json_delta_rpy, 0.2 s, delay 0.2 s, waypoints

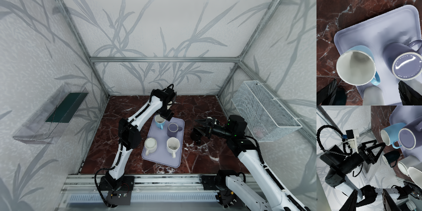R 262 -163 255, 49 84 -23, -45 2 -89, 37. L 378 23 159, 14 -7 -99, -55 -83 -2, 93. Camera -49 60 799, 64 0 -77, 0 -100 0

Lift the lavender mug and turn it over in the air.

{"right": {"position": {"x": 0.2, "y": -0.1, "z": 0.7}, "rotation": {"roll": -0.1, "pitch": 0.6, "yaw": -0.4}, "grip": 0.38}, "left": {"position": {"x": -39.4, "y": -41.2, "z": -19.1}, "rotation": {"roll": 0.0, "pitch": 1.0, "yaw": -0.2}, "grip": 1.00}}
